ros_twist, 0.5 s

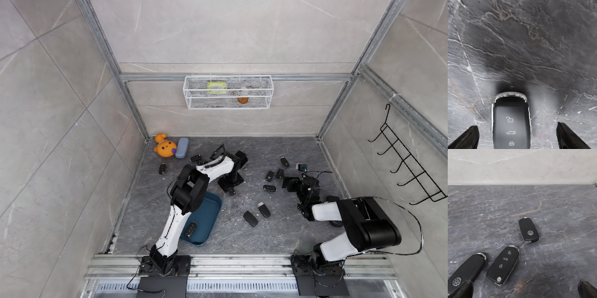R 377 -282 99, 93 -1 -36, -1 -100 1, 91. L 350 33 25, 2 -2 -100, 53 -85 3, 67. Camera -118 71 887, 65 0 -76, 0 -100 0

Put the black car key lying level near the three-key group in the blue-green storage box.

right_twist: {linear: {x: 0.000, y: 0.000, z: 0.000}, angular: {x: 0.00, y: 0.00, z: 0.00}}
right_gripper: {position: 0.091}
left_twist: {linear: {x: -0.001, y: 0.001, z: 0.000}, angular: {x: 0.01, y: -0.01, z: 0.00}}
left_gripper: {position: 0.068}
